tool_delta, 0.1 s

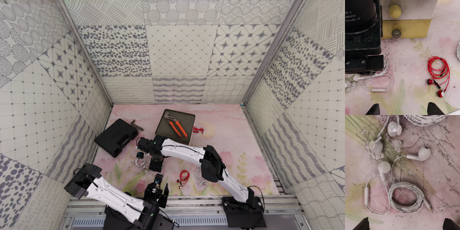R -89 807 297, -8 100 2, 18 0 98, 76. L -56 736 169, 24 56 79, 96 0 -29, 50. Camera 878, 0 77 64, 100 0 0

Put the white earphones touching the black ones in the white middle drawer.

R495494505500496497501 L500500500500500500499
